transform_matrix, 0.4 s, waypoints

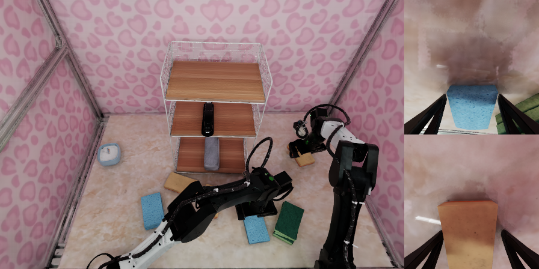R 498 -381 15, 20 4 -98, 26 -96 2, 93. L 219 -126 18, 0 -1 -100, 15 -99 1, 88. Camera -111 55 885, 64 0 -77, 0 -100 -1
right matrix: 0.943 0.264 0.201 0.498 0.262 -0.964 0.036 -0.381 0.203 0.019 -0.979 0.015; gripper: 0.093
left matrix: 0.988 0.153 -0.002 0.219 0.153 -0.988 -0.005 -0.126 -0.003 0.005 -1.000 0.018; gripper: 0.088

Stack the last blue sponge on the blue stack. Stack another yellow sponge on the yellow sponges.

right matrix: 0.941 0.273 0.202 0.494 0.268 -0.962 0.052 -0.376 0.208 0.005 -0.978 0.018; gripper: 0.094
left matrix: 0.989 0.145 0.009 0.219 0.145 -0.989 -0.020 -0.125 0.006 0.021 -1.000 0.018
